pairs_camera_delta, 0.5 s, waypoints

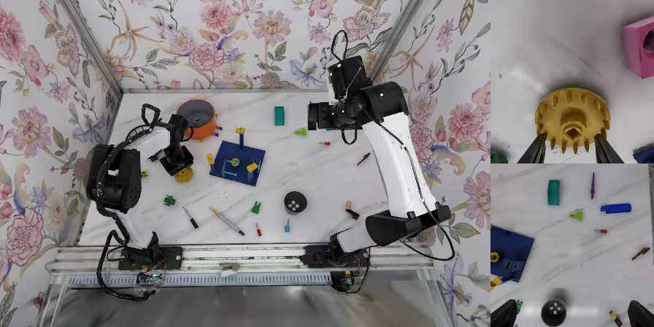R 230 -120 723, -1 -2 100, 100 -2 1, 94. L -240 26 979, -1 49 87, 79 -53 31, 43. Camera 903, 0 -50 -87

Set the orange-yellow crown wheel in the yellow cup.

R: position x=+0 y=+0 z=+0 | L: position x=+1 y=+2 z=+8 rotation rx=-0.5 ry=-0.2 rz=+0.0 grip=+1
